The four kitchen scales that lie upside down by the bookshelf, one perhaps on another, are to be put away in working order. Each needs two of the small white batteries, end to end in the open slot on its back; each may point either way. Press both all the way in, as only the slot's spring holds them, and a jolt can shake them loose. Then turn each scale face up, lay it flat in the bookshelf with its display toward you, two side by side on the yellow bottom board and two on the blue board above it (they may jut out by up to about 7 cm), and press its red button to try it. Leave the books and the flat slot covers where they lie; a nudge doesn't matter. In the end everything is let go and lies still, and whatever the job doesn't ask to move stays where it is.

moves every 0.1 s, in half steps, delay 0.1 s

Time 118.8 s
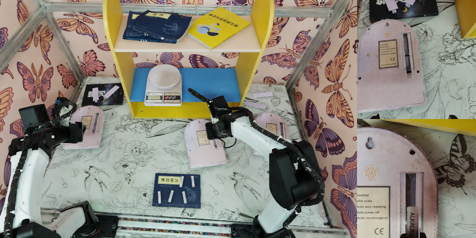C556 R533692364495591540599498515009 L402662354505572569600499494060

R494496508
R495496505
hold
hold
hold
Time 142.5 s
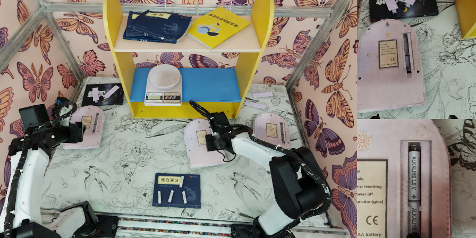C556 R533701357494589546599499514000 L402662354505572569600499494060

R501504496
R501504496
R503504495
R503504495
R503504495
R503504495
R503504495
R501502496
R503502495
R501494496
R501484496495500497500
R502468499
R501452504499498496500
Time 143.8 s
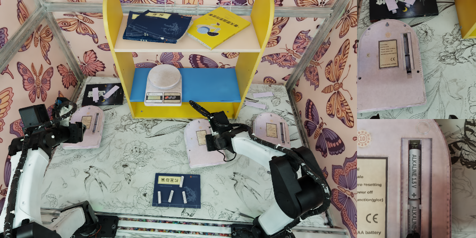C556 R533700356495590542599499515000 L402662354505572569600499494060

R498432507512488490500
R497420503520478484500
R495410489535458467500
R489402482550442455500
R484414459557424438540
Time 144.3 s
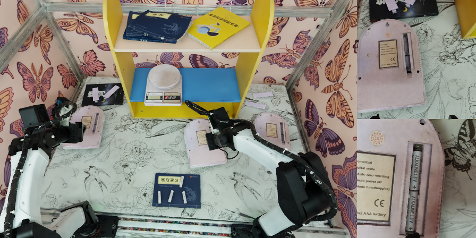C556 R532691354497587549594486531000 L402662354505572569600499494060

R488432441562414425540
R488442435564410416535
R486442435568410415510
R484450444569416419505
R484460449568422423500
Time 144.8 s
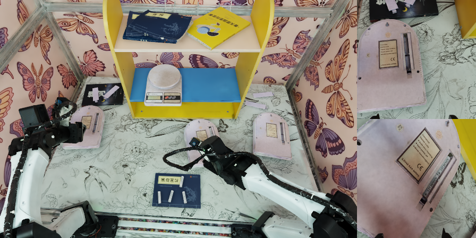C556 R529687335496571571542437565047 L402662354505572569600499494060

R487478462561438435500
R488486472554450448500
R495492489541470468500
R499496496530482481500
R498484507524494495500
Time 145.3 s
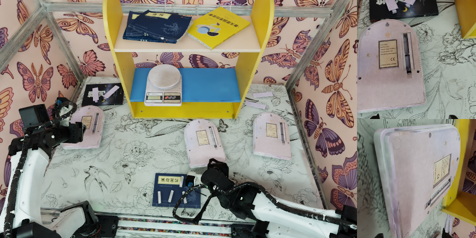C556 R529692327490558581491419557047 L402662354505572569600499494060

R496476509519500503500
R494470510517502508500
R496472509515504510500
R496474507513504509500
R496474507513504509500
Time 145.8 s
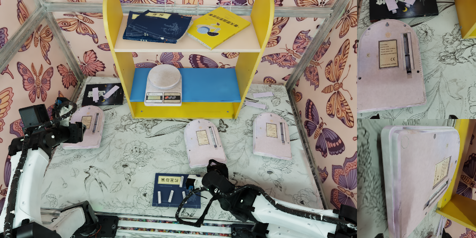C556 R528692327489556582488417554047 L402662354505572569600499494060

R498478507511504509500
R499484504508502506500
R501492502505502505500
hold
hold
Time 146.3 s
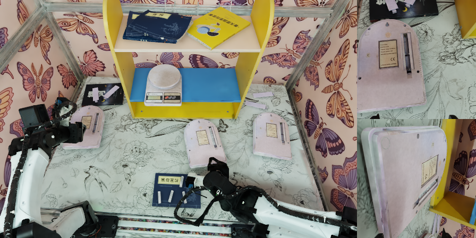C556 R528689328488551585492414550047 L402662354505572569600499494060

hold
hold
R495500504504500505500
R490496509509502510500
R484506511514502513500
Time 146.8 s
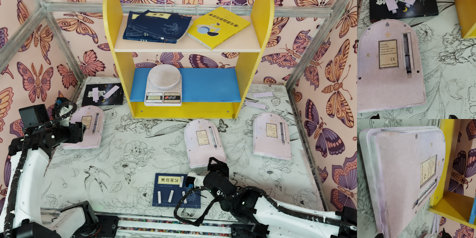C556 R528689328488549586494413549047 L402662354505572569600499494060

R480514512518502514500
R481528507520502511500
R486528508520500513500
R488524510517500510500
R491518513515500508500
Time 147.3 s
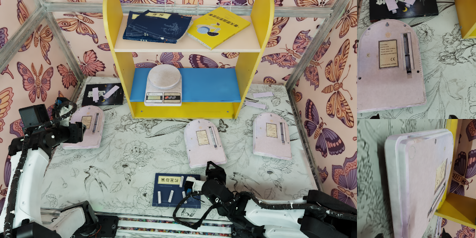C556 R528700328488544589493410544047 L402662354505572569600499494060

R488508518510500507500
R492508517507500504500
R496504516503500503500
R501506512
R503504510
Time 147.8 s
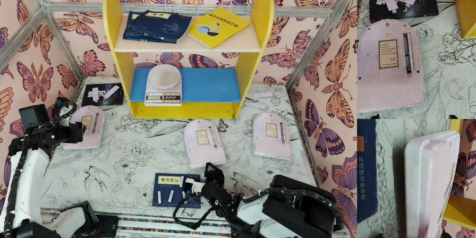C556 R527703329488541590494409540047 L402662354505572569600499494060

R499506504
R497504503
R497506503
R496508501
R496508501
